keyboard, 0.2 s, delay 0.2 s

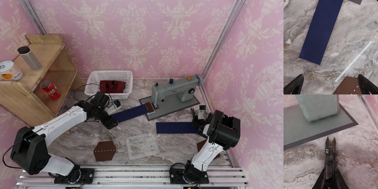R 380 849 490, -5 57 82, 100 8 0, 20. L -185 735 409, 31 91 26, 66 -1 -75, 95. Camera 867, 0 77 63, 100 0 0

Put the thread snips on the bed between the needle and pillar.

R> a27 r1 w6 q2 x5
